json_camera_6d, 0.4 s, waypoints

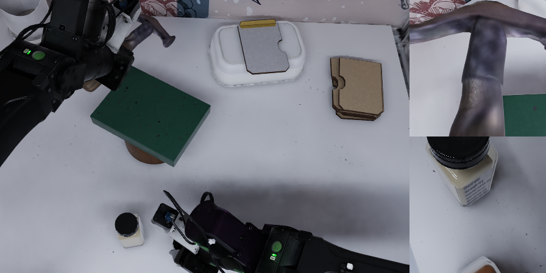R -41 191 721, -60 11 80, 42 -80 43, 44. L -159 -151 727, 17 -28 94, 84 54 1, 31. Camera 833, 4 -45 -89
{"right": {"position": [-0.041, 0.191, 0.721], "rotation": [-0.683, -0.590, -0.430, 0.422, -0.800, 0.427], "gripper": 0.044}, "left": {"position": [-0.159, -0.151, 0.727], "rotation": [0.515, -0.793, -0.327, 0.840, 0.542, 0.009], "gripper": 0.031}}

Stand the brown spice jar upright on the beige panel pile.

{"right": {"position": [0.015, 0.107, 0.676], "rotation": [-0.618, -0.681, -0.391, 0.550, -0.731, 0.403], "gripper": 0.000}, "left": {"position": [-0.159, -0.151, 0.727], "rotation": [0.515, -0.793, -0.326, 0.841, 0.542, 0.009], "gripper": 0.001}}
